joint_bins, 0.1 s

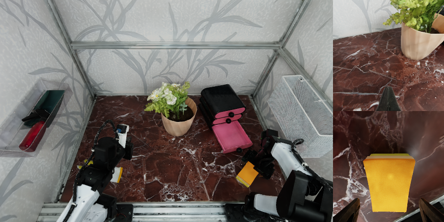R joints -18 74 43 -59 0 28, 178 -362 68, 0 1 -100, -73 -68 0, 84. L joints -15 36 28 -17 2 0, 264 224 208, 86 -27 -43, -30 -95 1, 0. Camera -131 57 882, 64 0 -77, 0 -100 0

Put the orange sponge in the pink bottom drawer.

127 128 127 130 128 127 228 128 128 128 128 128 128 0
